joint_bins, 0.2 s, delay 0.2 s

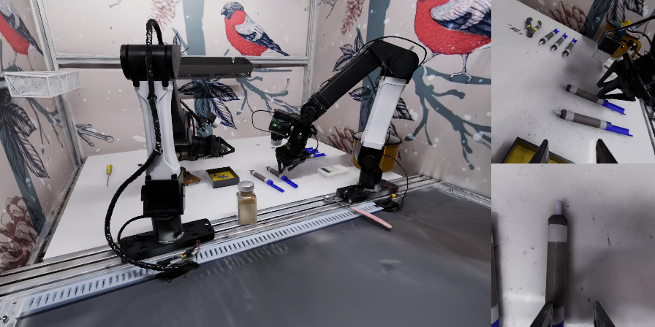R joints 52 82 37 -28 21 42, 211 -130 37, 44 2 -90, 11 -99 3, 37. L joints -18 94 33 25 59 10, 276 63 110, 12 -94 -31, -90 -24 37, 40. Camera -511 336 390, 85 -37 -37, -40 -92 0

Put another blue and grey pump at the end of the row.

128 128 129 126 128 129 101 128 128 128 128 128 128 110
